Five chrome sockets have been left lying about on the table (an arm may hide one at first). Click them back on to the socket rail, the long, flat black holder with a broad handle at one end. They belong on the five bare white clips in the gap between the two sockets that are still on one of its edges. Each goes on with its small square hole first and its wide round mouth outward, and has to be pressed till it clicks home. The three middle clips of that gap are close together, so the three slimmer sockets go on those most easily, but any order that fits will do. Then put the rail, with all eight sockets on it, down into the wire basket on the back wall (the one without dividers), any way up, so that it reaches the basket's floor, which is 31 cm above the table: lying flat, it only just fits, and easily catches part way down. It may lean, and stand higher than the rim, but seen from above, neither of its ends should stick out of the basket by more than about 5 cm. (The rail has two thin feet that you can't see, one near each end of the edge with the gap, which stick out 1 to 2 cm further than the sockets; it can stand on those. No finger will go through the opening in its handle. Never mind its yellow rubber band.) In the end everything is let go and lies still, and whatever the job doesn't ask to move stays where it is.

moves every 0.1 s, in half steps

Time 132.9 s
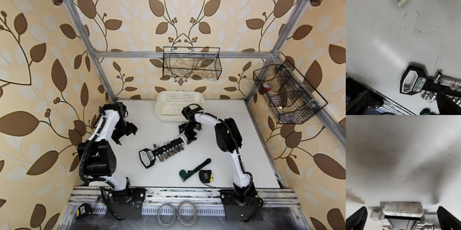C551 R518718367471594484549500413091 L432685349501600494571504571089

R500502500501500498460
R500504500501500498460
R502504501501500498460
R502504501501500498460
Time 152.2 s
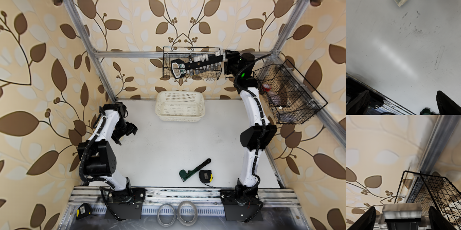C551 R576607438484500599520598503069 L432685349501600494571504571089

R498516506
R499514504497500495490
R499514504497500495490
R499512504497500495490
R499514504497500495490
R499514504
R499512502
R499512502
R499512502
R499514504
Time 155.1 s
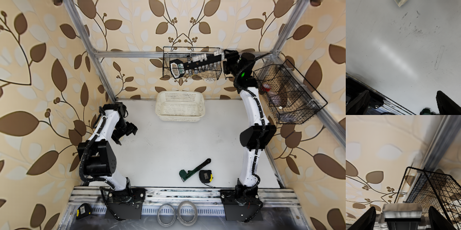C551 R574606438480499598521598505069 L432685349501600494571504571089

R515546511489508502490
R515544507490508499490
R513538504491508497490
R513536504489506496490
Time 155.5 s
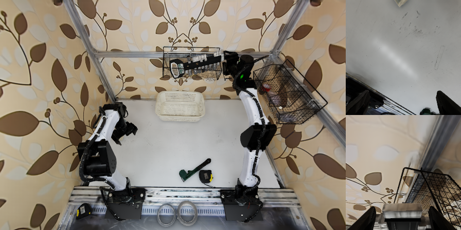C551 R574608438480498598519598506069 L432685349501600494571504571089

R513534506489506496490
R513534506487506496490
R513534506487506496490
R513534506489506496490
R513530506489506494490
R511530506489506494490
R509528505489504494490
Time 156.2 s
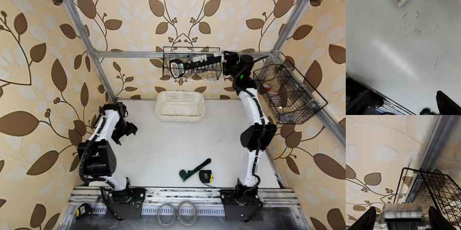C551 R574608438481498598519598505069 L432685349501600494571504571089

R509526505491504495490
R507526504491502495490
R507524504494502494490
R505522504494502494490
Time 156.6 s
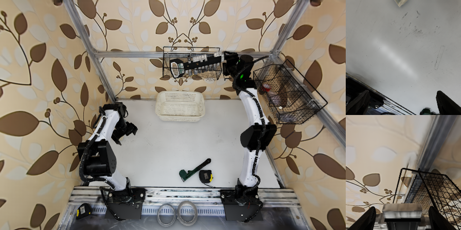C551 R574609438482500598518598504069 L432685349501600494571504571089

R505522504496502494490
R505520504496502494490
R505520504496500494490
R503518505496500494490
R503518505496500494490
R503518505496500494490
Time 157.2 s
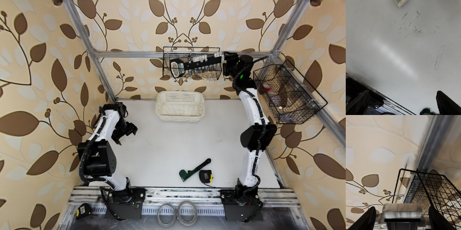C551 R575610438483501599518598502069 L432685349501600494571504571089

R503516505496500494490
R503514505497500495490
R501512504497500495490
R501512504497498495490
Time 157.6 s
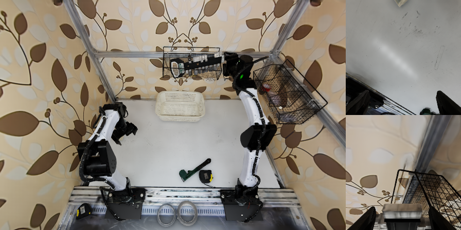C551 R575610438484502599518598502069 L432685349501600494571504571089

R501510504
R501510504
R501510504
R501510504
R499510504
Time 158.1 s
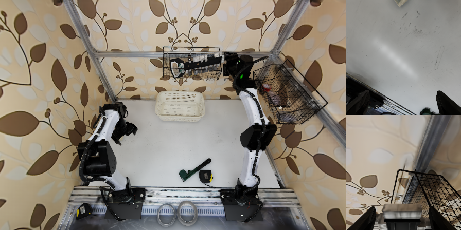C551 R575610439483502599519598501069 L432685349501600494571504571089

R499510502
R499508502
R499510502
R499510502
R499508502
R498498499502494494490
R497488495504488495490
R496484492506484494490
R493478489508480494490
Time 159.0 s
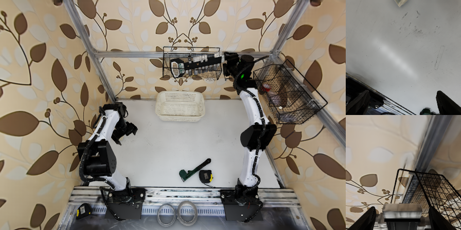C551 R575610439481502598519598502069 L432685349501600494571504571089

R494474487509482499490
R496470488509486503490
R498468489509490505490
R499468489509492510490
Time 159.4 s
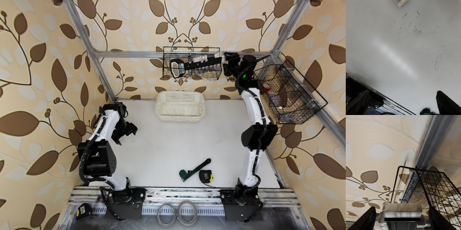C551 R575610438475502597519598503069 L432685349501600494571504571089

R501468492509500511490
R500468494507506511490
R499468496507514511490
R505468497505520510490
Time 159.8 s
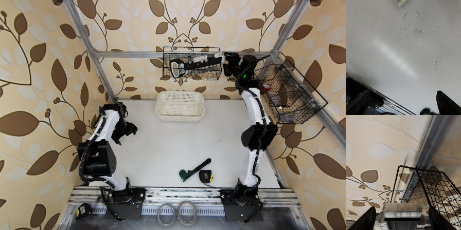C551 R575610438474502597519598503069 L432685349501600494571504571089

R504470499504520508490
R504472501503516503490
R501478503504512499490
R499484504504510495490
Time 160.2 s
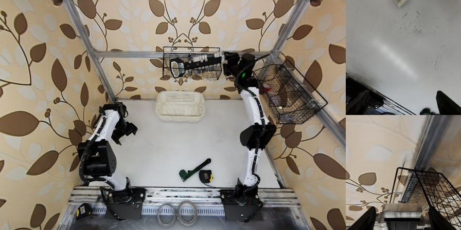C551 R575610439478505598519598500069 L432685349501600494571504571089

R499490502506510496490
R499496502506508494490
R498498499506508494490
R498504499506508496490
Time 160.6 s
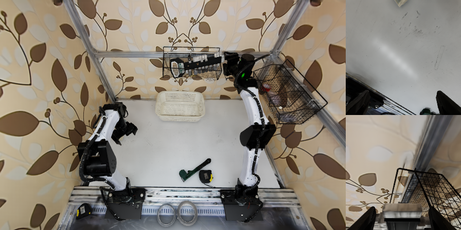C551 R575610439479503598520598501069 L432685349501600494571504571089

R498508499504508495490
R498510499502508494490
R498510499500508494490
R497510501500508494490
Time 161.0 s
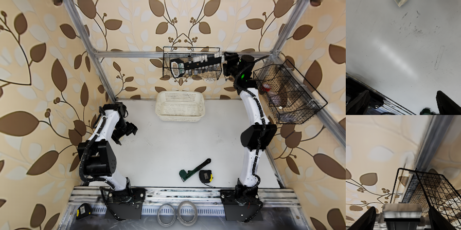C551 R575610439480502598520598502069 L432685349501600494571504571089

R497510501499506496490
R499510502499506496490
R497510501499506496490
R497510501497506495490
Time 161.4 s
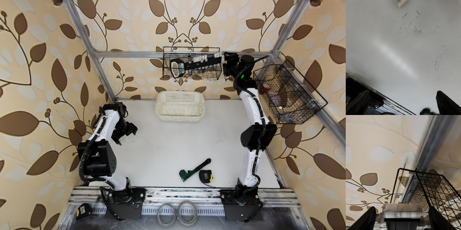C551 R575610439480501598520598503069 L432685349501600494571504571089

R497510501497506495490
R497510501497506495490
R497510501497506495490
R497510501497506495490
R497510501497506495490
R497510501497506495490
R497510501497506495490
R502500501498506499490
R504492501499506504490
R507484498499506510490
R510476495501506515490
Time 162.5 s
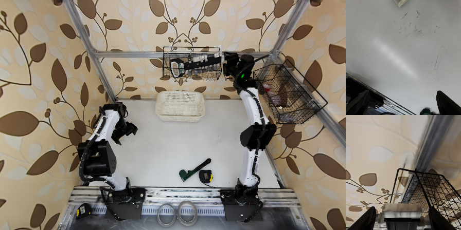C551 R575610439480502598520598502069 L432685349501600494571504571089

R511472491502510520490
R515468488501514522490
R515470488501520522490
R515470486501526522490
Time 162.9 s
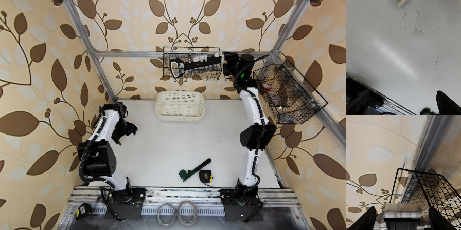C551 R575610439481503598520598500069 L432685349501600494571504571089

R516470489503524522490
R516470489503522522490
R516470489503518522490
R515470488503516522490
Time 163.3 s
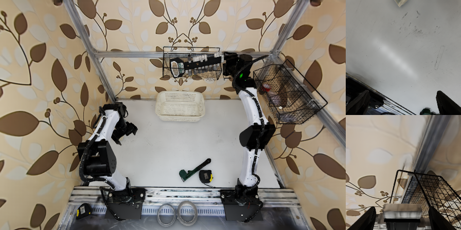C551 R575610439485504599520598500069 L432685349501600494571504571089

R517470487503514522490
R516470489503514522490
R515470488503514522490
R515470488503514522490
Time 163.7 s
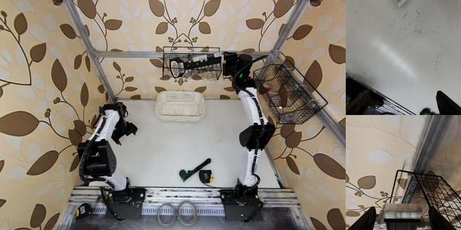C551 R575610439485504599520598499069 L432685349501600494571504571089

R516470489503514522490
R516470489506512521490
R516470489506510521490
R516472491506508521490
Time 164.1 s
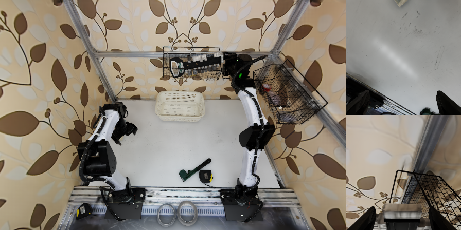C551 R575610439488505599520598498069 L432685349501600494571504571089

R518472491506508521490
R515472492506508521490
R511472491506506521490
R509472492506504521490
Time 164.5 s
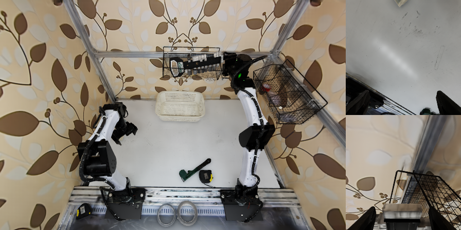C551 R575610438490505599520598497069 L432685349501600494571504571089

R509472492506502519490
R509472492506502519490
R509474492506502519490
R509476492504502518490
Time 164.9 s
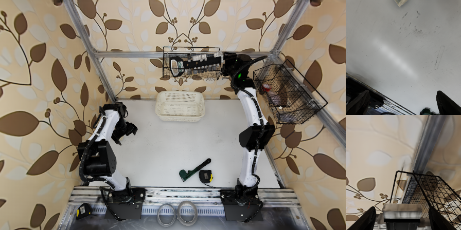C551 R575610438490505599519598497069 L432685349501600494571504571089

R506478494505500516490
R504478495506500515490
R502478494505498510490
R499478496506498506490
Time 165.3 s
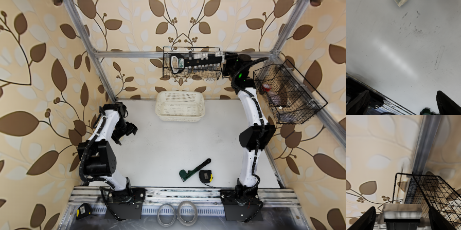C551 R576610438491505599512599496069 L432685349501600494571504571089

R497478495506498502490
R496478494506498500490
R496478494507496498490
R496480494507498498490
R496480494507498498490
R496480494507498498490
R496480494507498498490
R496480494507498498490
R495480496507498498490
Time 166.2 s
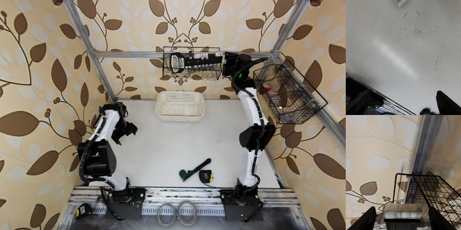C551 R576610438491505599512599496069 L432685349501600494571504571089

R497482497506498500490
R497482497506498500490
R497482497
R497482497
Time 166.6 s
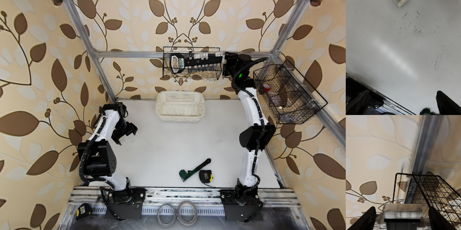C551 R576610438491505599512599496069 L432685349501600494571504571089

R497482497
R497482497
R497482495
R497488497506498496490
R494494498506500489490
R492502497505500485490
R492508499504500480490
R494508500503502484490
